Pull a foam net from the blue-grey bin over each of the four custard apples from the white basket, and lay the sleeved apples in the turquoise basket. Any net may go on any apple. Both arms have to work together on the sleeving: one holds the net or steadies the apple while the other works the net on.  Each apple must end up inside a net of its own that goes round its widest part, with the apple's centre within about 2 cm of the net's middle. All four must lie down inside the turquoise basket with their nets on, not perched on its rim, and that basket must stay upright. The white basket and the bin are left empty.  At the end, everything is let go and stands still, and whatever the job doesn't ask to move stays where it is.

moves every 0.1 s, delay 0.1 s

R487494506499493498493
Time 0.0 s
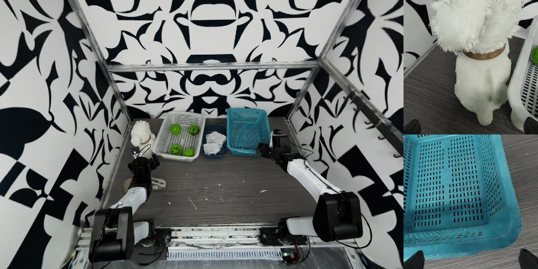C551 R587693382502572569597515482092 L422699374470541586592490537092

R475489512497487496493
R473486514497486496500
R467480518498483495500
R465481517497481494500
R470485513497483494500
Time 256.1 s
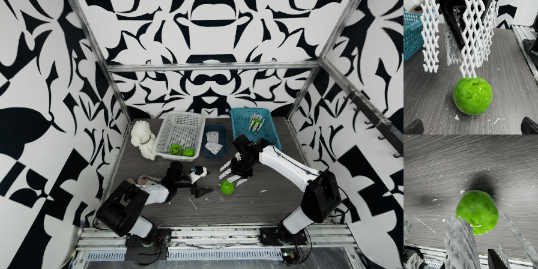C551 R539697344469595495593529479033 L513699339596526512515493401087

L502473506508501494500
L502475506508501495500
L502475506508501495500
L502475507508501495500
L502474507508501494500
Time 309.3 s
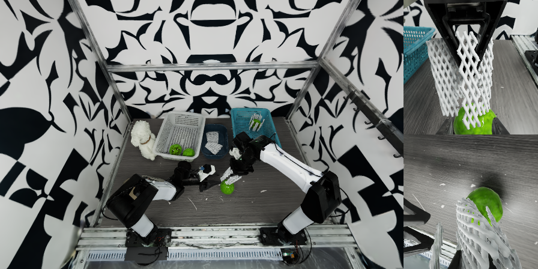C551 R537691344467594494593534513022 L524695341597520512512499401034

L511505505
L511505504
L508505504
L505505504
L503505504500497501500
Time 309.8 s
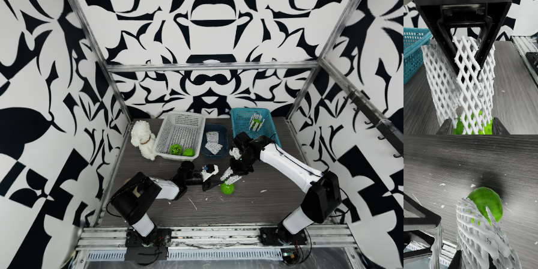C551 R537691344467594494593534513022 L527695341597520512512499401034

L502505503
L502505503
L501505502
L501503502
hold
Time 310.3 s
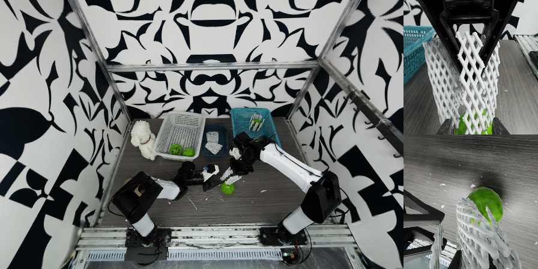C551 R537691344467594494593534513022 L527697342597521514515499401034

hold
L500500500500500500495
L500500500500500500495
L500500500500501500490
L500500500500501500490
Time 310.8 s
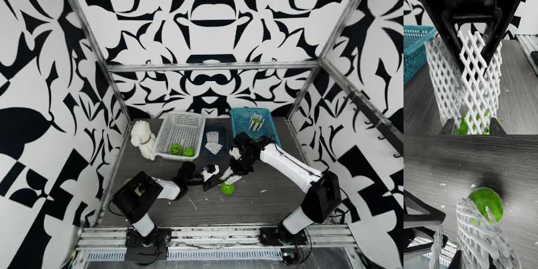C551 R537691344466594494593534513022 L527697342597521515515499401024

L500500499500501500490
L500500499500501500490
L499501499500500500490
L499500499500500500492
L499501500500500500493
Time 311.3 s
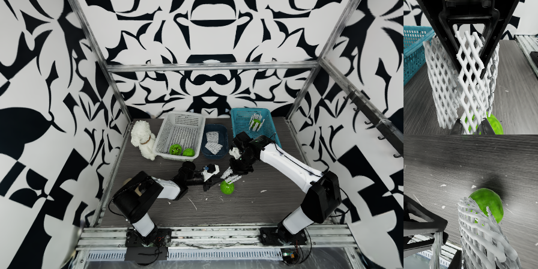C551 R537691344466594494593534513022 L527697342597520514514499401014

L499501500500500500495
L499501500500500500495
L500501500500500500505
hold
hold
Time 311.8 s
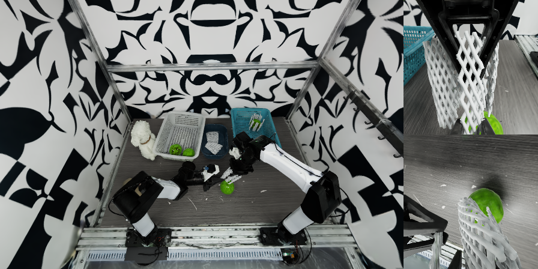C551 R537691344466594494593534513022 L527697342597520514514499401014

hold
R504493500
R507486501
R509479503500501500500
R510476503 L499503500
R509474503500503500500 L498507499497499503500
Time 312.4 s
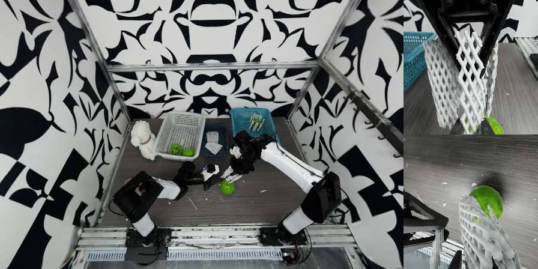C551 R538686343467594493593534513022 L528695342597518514514501401014

R507474503499505500500 L498507499497499503500
R504476504498510500500 L499505498498500502500
R502478505496514500500 L499502499
R501487504496511500500
R501496503496508500500
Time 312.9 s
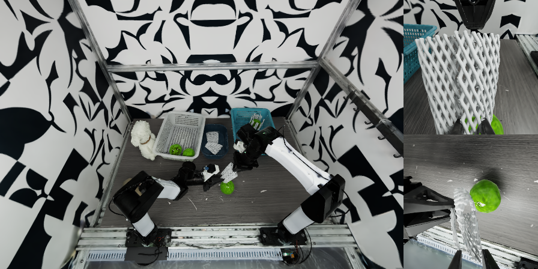C551 R539677344465594495594535504022 L527698342597522514515498401014

R502503502496505499500 L500497499
R502505503497504499500 L500496499
R502505504498503499500 L500496500
R502505505498503499500 L500496500
R501504504 L500496500
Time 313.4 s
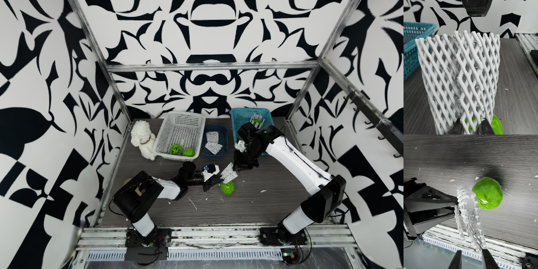C551 R539677344466594494594534501022 L527698342597522514515498401014

R501502503 L501496499
L500497499
L500498499
hold
hold
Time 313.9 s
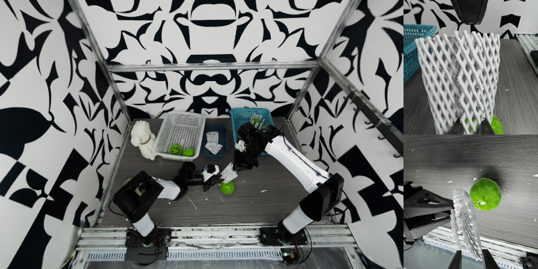C551 R539678344466594493594534499022 L527697342597521514515499401014

R500499501501499500478
R500499501501499500478
R500499501501500500493
hold
hold
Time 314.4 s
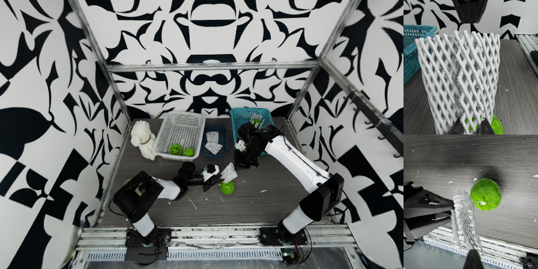C551 R539678344466594494594534499000 L527697342597521514515500401014

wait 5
R499500502503493500500
R497500504505486501500
R497501504507482501500
R497503503508479501500
R497505501506484500500
R497507501504489500500
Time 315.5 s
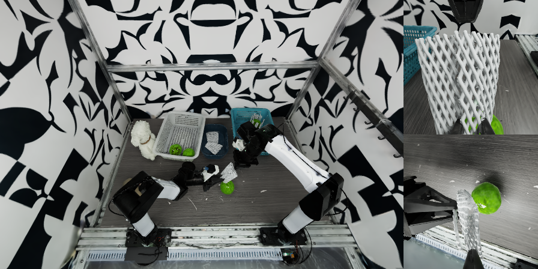C551 R539677346465594495592535517000 L527697342597521514515500401014

R498509500501494499500
R498511500500496499500
R499514498499497500500
R499516498498497500500
R498516497497497501500
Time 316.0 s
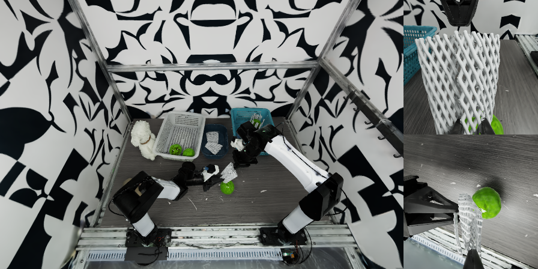C551 R538679346465594495592535520000 L527697342597521514515500401014

R497514497497497503500
R496512496497497503500
R497509496497497502500
R498506497498498502500
R498505497498498501500
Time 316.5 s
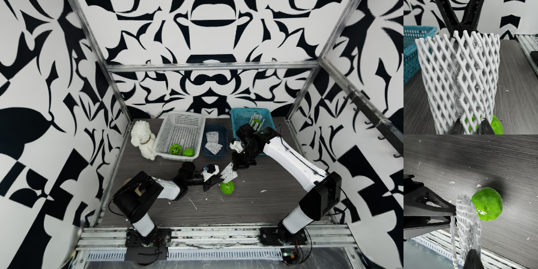C551 R538681346464593494591536521000 L527697342597521514515500401014

R499506497498498501500
R499506496498498501500
R499506496
R500504498
R500501499
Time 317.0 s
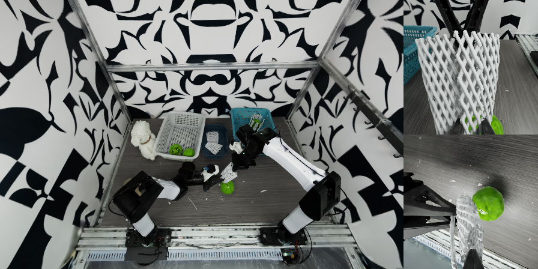C551 R537682345463593492590538522000 L527697342597521514515500401014

hold
hold
hold
R499504499498501501500
R498508499496501503500
R497512498495502504500
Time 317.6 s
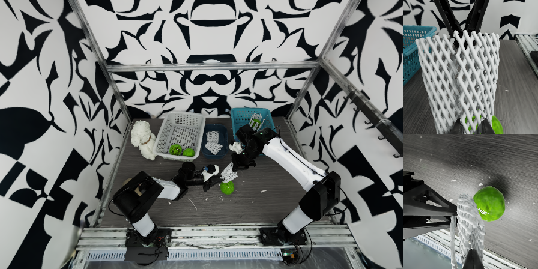C551 R537683345462592491590539521000 L527697342597521514514500401014

R495513498495502505500
R493513498496501505500
R493511499497500505500
R494508500497500504500
R495508501498500503500
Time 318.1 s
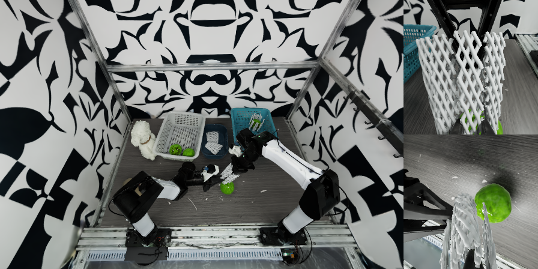C551 R536689343457589486588545518000 L527697342597521514514499401014

R495509501
R496509501
R496508501 L500498501
R496507501 L500498501
R497506501 L501498501
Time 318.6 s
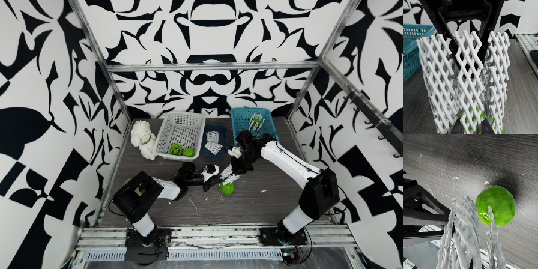C551 R535691344456589486587546518000 L527697342597521514514499401014

R498505501
R498503500 L501498501
R498503500 L500498501
R498503500 L500498501
R499502500 L500498501
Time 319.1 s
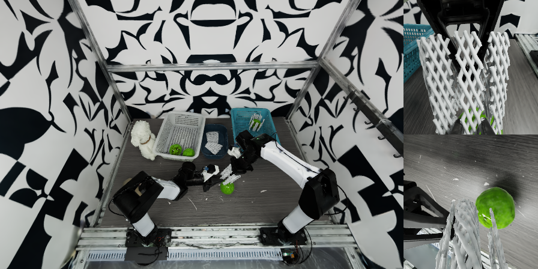C551 R535692344456589486587546518000 L527697342597521514514499401014

R499502500
hold
hold
hold
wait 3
L501498500500500500514
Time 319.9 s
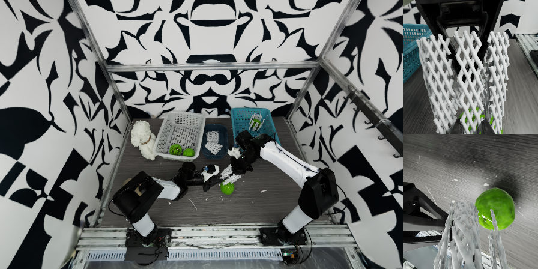C551 R535692344456589485587546517000 L527697342597521514514499401014

L501498500500500500508
hold
L500502501
R500498499 L500504501
R500498499 L500504501
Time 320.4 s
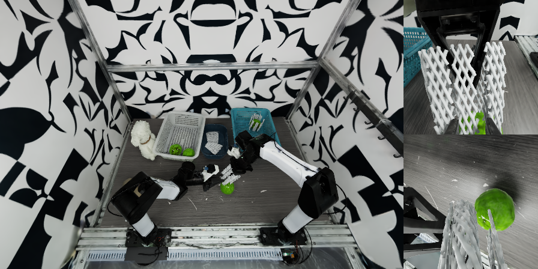C551 R535693344456589485587546517000 L527696342597520514514500401023

R500498499 L500504500
R500498499 L494503499
R500498499 L488503498
R500498499 L479501495
R500498500 L470501493
R510499499503499503500 L467514489497501508500
R520500498505497506500 L468528486496502514500
R526500498506496508500 L480542485494502519500
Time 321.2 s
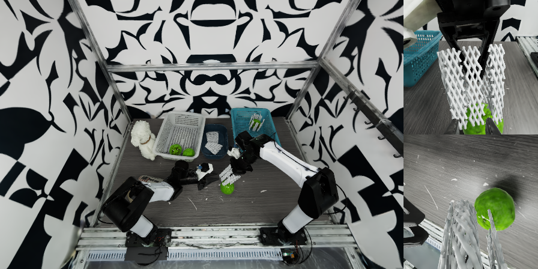C551 R537694342456588484587547518000 L519693342596521516516503401023

R525496502508496509500 L489549485492502521500
R518494503508495509500 L495550486492501521500
R510495502507495508500 L496539492494500516500
R508496501506495507500 L500532495496500514500
R507496501506496507500 L500528498496499512500
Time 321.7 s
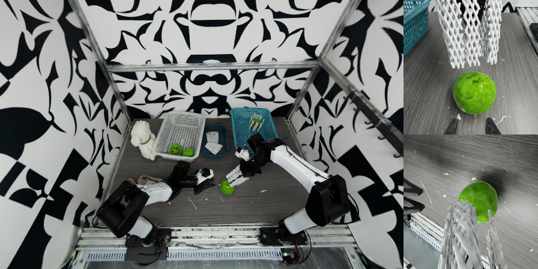C551 R545694342450585487583552522000 L516705339591539513514501401023

R508496501505496506500 L502525498497499511500
R508496502505497506500 L501523498497499510500
R507496502505497505500 L500522499497499510500
R507497500504497505500 L500521499497499509500
R506496500505497505500 L500520499497499509500
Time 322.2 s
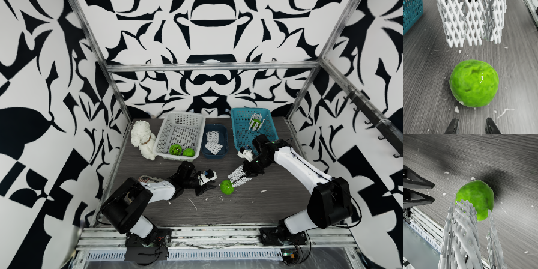C551 R548694342446584489580555525000 L518710339587547513514500401023

R506496500504498505500 L500520498497500509500
R504496500504498504500 L499517498497500507500
R502496501503499503500 L498514497498500506500
R501496501503499502500 L497513496498500505500
R501496501502499502500 L498511497498500504500
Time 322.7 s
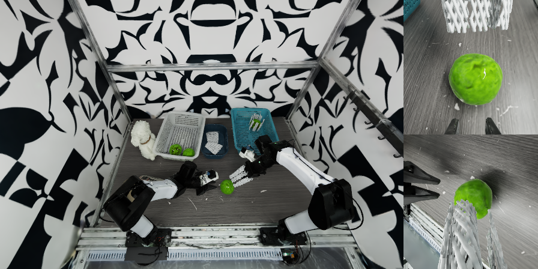C551 R549694342445583489578556527000 L518712339585552513514500401022

R501497501502499502500 L498510497498500503500
R501497501502499502500 L498509497498500503500
R501497501502500502500 L498508497498500503500
R501497501 L498506498
L499504499
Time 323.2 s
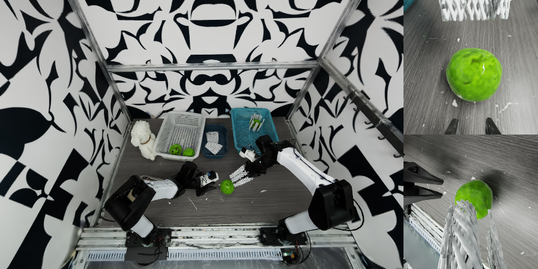C551 R549693342443582490577557528000 L518714339583554512514499401022

L500502499
hold
hold
hold
hold
L500499501500500499540
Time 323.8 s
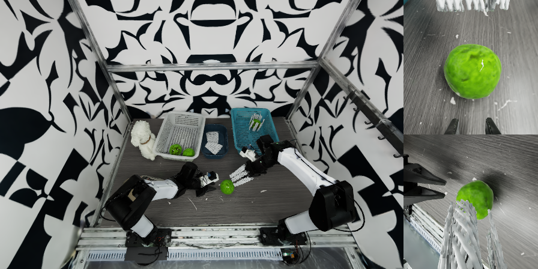C551 R549693342443582491577557529000 L518715338583555511514499401022

L500499500500500499540
L500499500500500499540
L500499501500500499530
L500499501500500499521
L500499500500500499506
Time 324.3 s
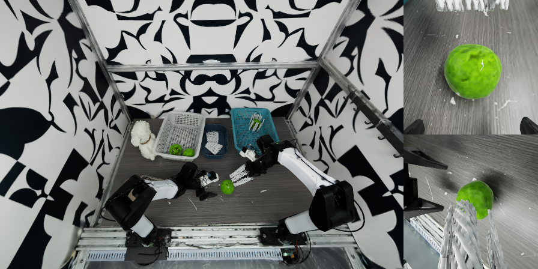C551 R549693342443582491577557529000 L518715338583555511514499401090

hold
hold
hold
hold
L500501498
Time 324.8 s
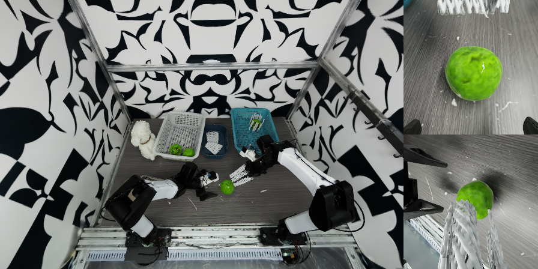C551 R549693342443582491577557529000 L518714339583554512514500401091

L499501498
L499501498
L509507500
L519513501
L526516503
L528510507
L523499513505497498500
L520496515505496498500
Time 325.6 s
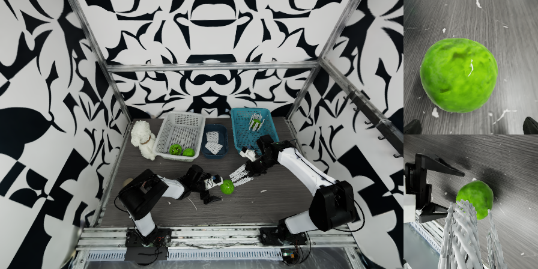C551 R549693342443582491577557529000 L525722336583556507511495401091

L517498514505496499500
L516501513504496499500
L512500511503497499500
L510499510503497499500
L511498510503497499500
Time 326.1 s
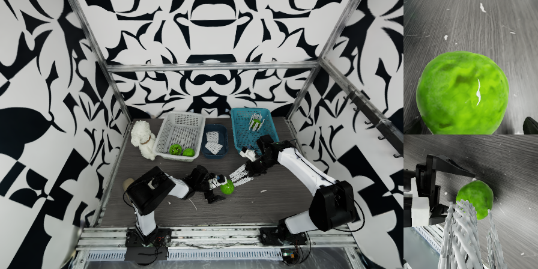C551 R549693342443582491577557529000 L529724338583555508512496401091

L512499510503497500500
L512500510503498500500
L511500510503497500500
L508498509503497500500
L506497508503497500500
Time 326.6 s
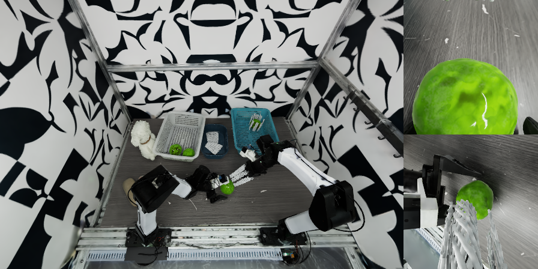C551 R549693342443582491577557529000 L532725338583555509513496401091

L505496508503498500500
L504496508503498500500
L504496508503498500500
L504497507503498500500
L503498506503498500500
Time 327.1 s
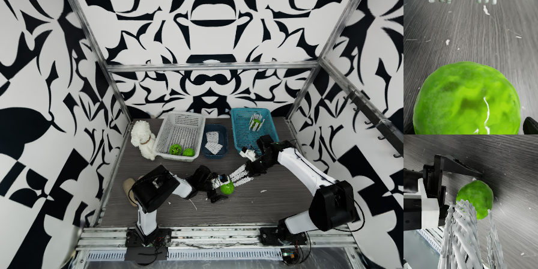C551 R549693342443582491577557528000 L532724340583555510514498401091

L502499504
hold
hold
hold
hold
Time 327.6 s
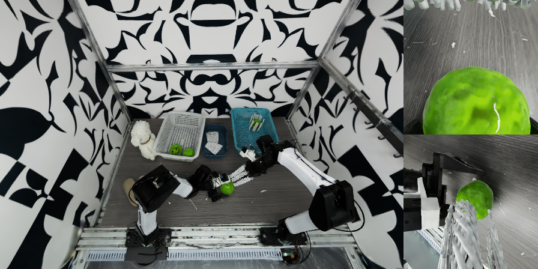C551 R549693342443582491577557528000 L533724341583555512515500401091

L500500499500501500468
L500500499500501500468
L500500499500500500483
L500500499500500500490
L500500499500500500490
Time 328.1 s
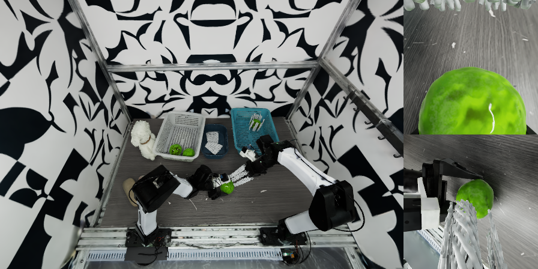C551 R549693342443582491577557528000 L533724341583554512515500401070

L500500500499500500490
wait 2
L501499500501500494490
L502498500501500488490
R497504500504495501500 L501498499502501484490
R495507500506491501500 L500497496501501483490
R493509500508488501500 L499496496500501485490
R494505502508490501500 L497496497499501489490
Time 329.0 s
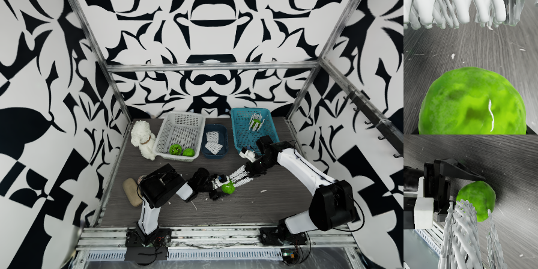C551 R549695342443582490576556533000 L535724341591540513514501401069

R492504502509489501500 L496497498499501494490
R492505501509488501500 L496497498499501496490
R491506501510487501500 L496498498
R491508500510487501500 L495500498
R493505501508490501500 L494502498
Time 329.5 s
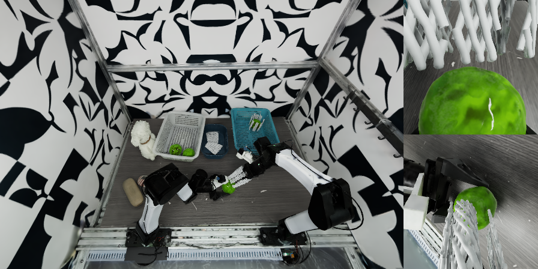C551 R547697342443582490571555544000 L536722341593536513514501401069

R495503501506492501500 L495502498
R496500502505495500500 L497502498
R497500501504496500500
R497500500503496500500
R497500500503496500500
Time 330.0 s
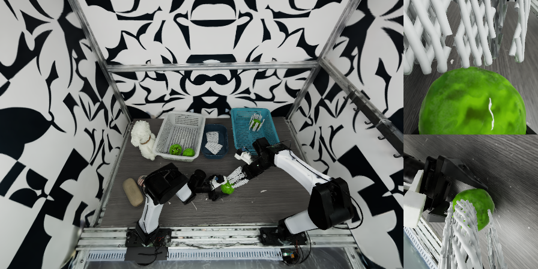C551 R546698343443581491569554549000 L534723340593535512513499401069

R498500500502497500500
hold
hold
hold
hold
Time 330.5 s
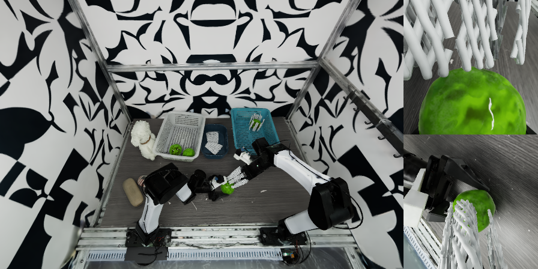C551 R546698343443582491567553552000 L534723340593535512513499401069

R497503499500500501514
R495507499500500502507
R495509499494507501500
R495508499489514501500
R495505501485520501500
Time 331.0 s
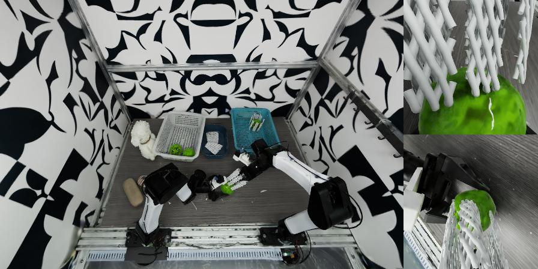C551 R545701343443582491570554547005 L534723340593536512513499401069

R495505499483523500500
R495504499482524500500 L501498502
R495504498481525500500 L501497502
R496505498480525501500 L501497502
R496505498479526501500 L501498501
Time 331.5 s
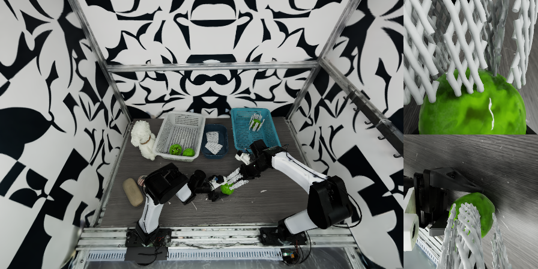C551 R544702343442581492580558516004 L534724340593536512513499401069

R496505497479525501500 L501498502
R495504498479525501500 L501497502
R495504498479525501500 L501498502
R495504498479525501500 L501498501
R495504497479525500500 L501498501
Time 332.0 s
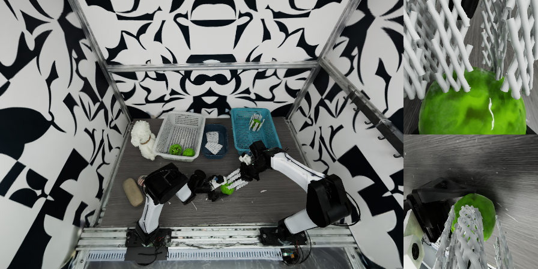C551 R544704343441580491580557484004 L534724340593536512513499401069

R495504497479525500500 L501498501
R495505497479525500500 L501498501
R496505497479525501500 L501498501
R496504497484519501500 L501498501
R496502497489512501500 L501498501
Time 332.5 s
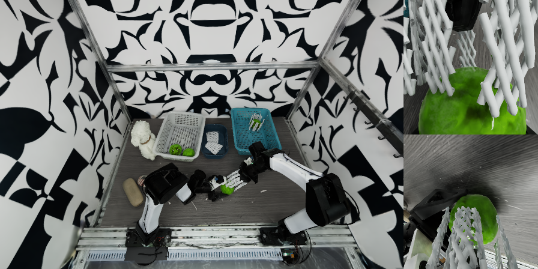C551 R543706343440580491572548450004 L534724340593536512513499401069

R497501498494507501500 L501498501
R497500498496504502500 L501498501
R498500497496503502500 L501498500
R498500497497502502500 L501498500
R498500497497501501500 L501498500
